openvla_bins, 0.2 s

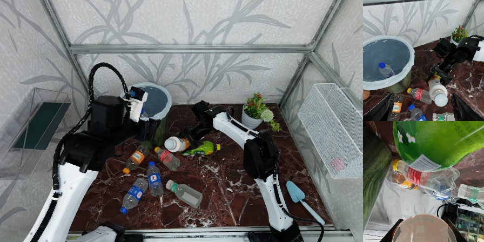R -4 116 892, -73 60 32, 53 80 -28, 51. L -110 -5 635, 41 -27 87, 90 29 -33, 75. Camera 886, 0 -64 -77

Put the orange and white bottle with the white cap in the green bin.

126 127 125 118 134 133 30 136 145 133 132 132 132 211
